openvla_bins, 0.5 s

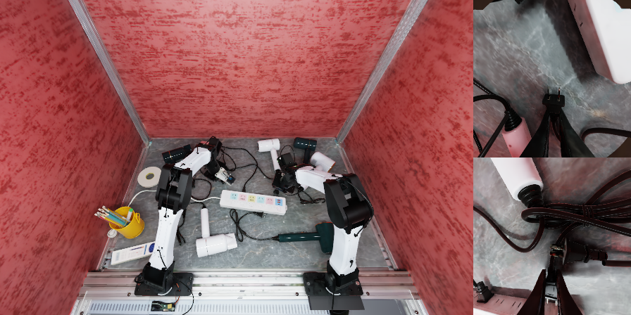R 203 147 981, -15 38 91, 92 40 -2, 16. L -86 106 1014, 21 56 80, -58 73 -36, 15. Camera 877, 0 -62 -78

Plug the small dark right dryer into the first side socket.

128 128 128 128 128 128 0 127 133 133 128 128 128 0
